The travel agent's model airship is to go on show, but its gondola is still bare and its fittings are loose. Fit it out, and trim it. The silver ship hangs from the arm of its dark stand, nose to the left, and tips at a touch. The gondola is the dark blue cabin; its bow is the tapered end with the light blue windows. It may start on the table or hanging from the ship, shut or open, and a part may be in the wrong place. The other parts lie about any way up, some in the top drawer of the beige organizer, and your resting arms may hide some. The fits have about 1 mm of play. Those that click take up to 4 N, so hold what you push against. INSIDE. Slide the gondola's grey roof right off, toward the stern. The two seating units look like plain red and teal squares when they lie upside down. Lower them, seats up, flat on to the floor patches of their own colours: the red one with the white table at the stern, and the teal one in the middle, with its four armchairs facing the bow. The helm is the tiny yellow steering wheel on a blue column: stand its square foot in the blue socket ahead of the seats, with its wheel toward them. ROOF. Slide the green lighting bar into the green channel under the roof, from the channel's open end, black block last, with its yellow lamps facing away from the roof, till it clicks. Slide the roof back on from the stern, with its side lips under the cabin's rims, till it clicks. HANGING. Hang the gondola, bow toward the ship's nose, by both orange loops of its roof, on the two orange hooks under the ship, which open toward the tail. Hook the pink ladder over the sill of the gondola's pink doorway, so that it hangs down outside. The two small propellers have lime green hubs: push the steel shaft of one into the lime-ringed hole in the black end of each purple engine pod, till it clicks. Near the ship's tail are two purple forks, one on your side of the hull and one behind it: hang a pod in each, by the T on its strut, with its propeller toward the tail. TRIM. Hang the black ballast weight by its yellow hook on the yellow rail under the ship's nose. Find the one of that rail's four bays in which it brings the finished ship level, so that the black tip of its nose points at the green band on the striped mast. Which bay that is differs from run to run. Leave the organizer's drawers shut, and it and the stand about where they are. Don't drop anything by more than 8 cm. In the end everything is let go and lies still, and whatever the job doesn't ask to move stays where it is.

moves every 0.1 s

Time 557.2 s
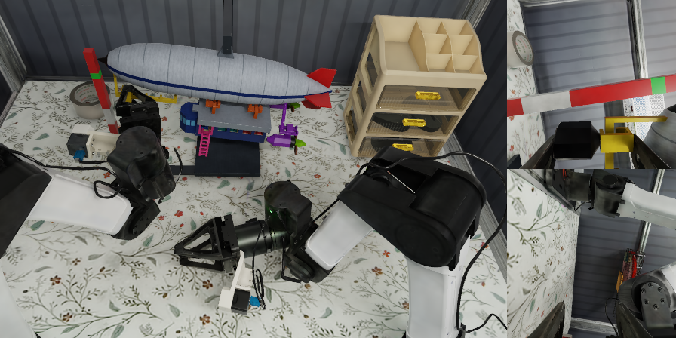C551 R476653320403509478494401489045 L451623386458490590517402497066

L506504501
L506503500
L506502500
L506502500
L507503500
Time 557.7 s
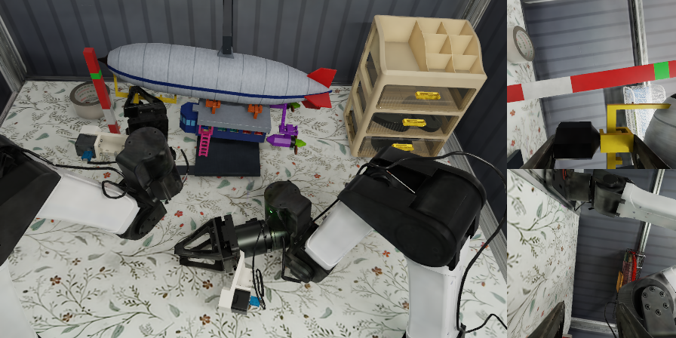C551 R476653320403509478494401489045 L454624386459490591518402498066

L507503500
L505502500
L502501500
hold
hold
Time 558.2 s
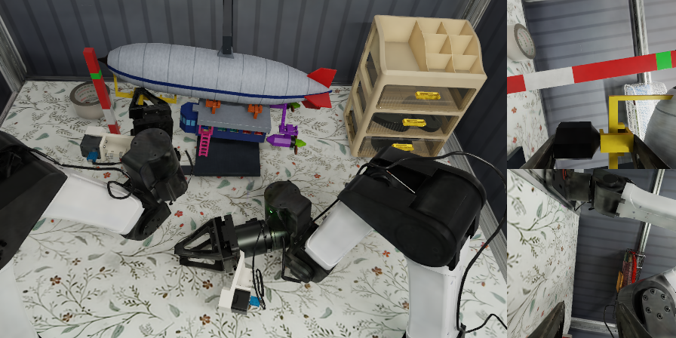C551 R476653320403509478494401489045 L456625386459491591518402498066

hold
L499503500
L499505500
L501508500500499499490
L503509500500500498490
